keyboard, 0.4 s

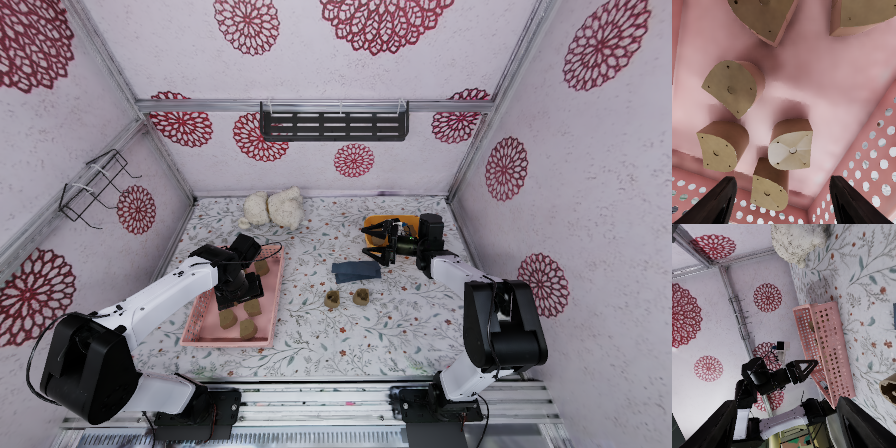R 90 603 437, -95 16 26, 9 96 -26, 71. L -269 706 304, -8 99 9, 92 4 38, 66. Camera 799, 0 77 64, 100 0 0

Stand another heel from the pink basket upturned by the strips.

L> d1 f11 w1
